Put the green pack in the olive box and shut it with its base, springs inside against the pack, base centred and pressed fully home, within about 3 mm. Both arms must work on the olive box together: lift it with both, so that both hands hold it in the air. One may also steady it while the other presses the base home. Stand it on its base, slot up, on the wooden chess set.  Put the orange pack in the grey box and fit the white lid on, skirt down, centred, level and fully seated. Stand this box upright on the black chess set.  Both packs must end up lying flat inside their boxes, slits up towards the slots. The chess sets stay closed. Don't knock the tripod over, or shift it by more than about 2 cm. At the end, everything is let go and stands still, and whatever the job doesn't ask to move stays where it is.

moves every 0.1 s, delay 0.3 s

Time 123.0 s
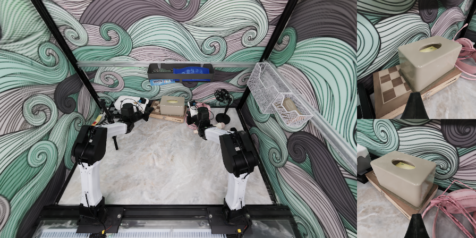C550 R521665401461536585591500542000 L462667411568519571572498431000

R500504500 L499502500
R500503500 L500502500
R500503500 L500502500
R500503500 L500502500
R500503500 L500502500
R500503500 L500502500
R500503500 L500502500
R500503500 L500502500
R500502501
R500502501 L500502500
R500502501
R500502501 L500502500
R500502501
R500502500500500500540 L500502500499501500540
R500502500500500500540 L500502500499501500540
R500502500500500500540 L500502500499501500540
R500502500500500500540 L500500500500501500540
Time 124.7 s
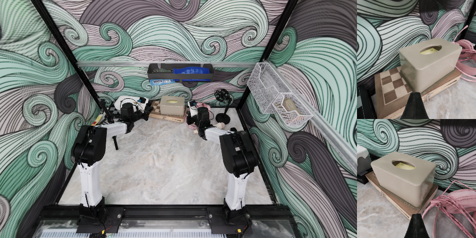C550 R521666401461536585591500541012 L462666411568519571573498431014

R500502500500500500540 L500500500500501500540
R500502500500500500528 L500499500500501500528
R500503500499500499512 L501499500500501500511
R500503500499500499505
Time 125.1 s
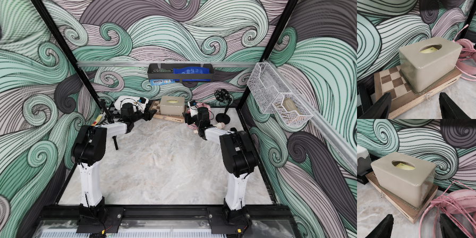C550 R521665401461536585591500541080 L462666411568519571573498431082

R500502500 L501498501
L500498501
L500498501
L500498501
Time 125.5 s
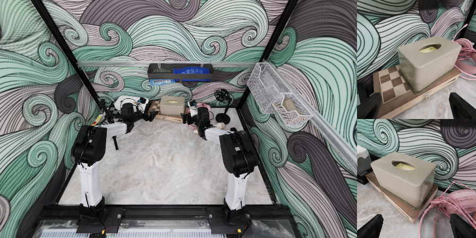C550 R521666401461536585591500541092 L462667411568520570572497431092

hold
hold
hold
hold
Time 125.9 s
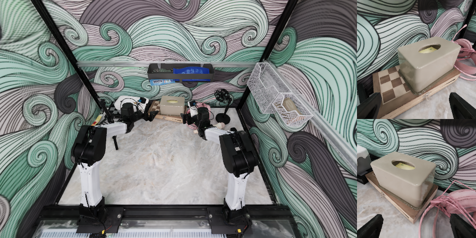C550 R521666401461536585591500541092 L462666411569519570572497430092

hold
R499498501
R499498501
R499498501
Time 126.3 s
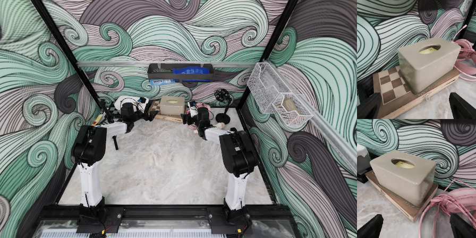C550 R521666401461537585591500541092 L462666411569519570572497430092

R500498501
R500498501
R500497501
R500498501
R500498501
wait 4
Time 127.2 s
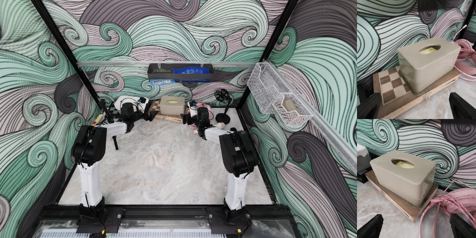C550 R521666401461537585591500541092 L462666411569519570572497430092

done
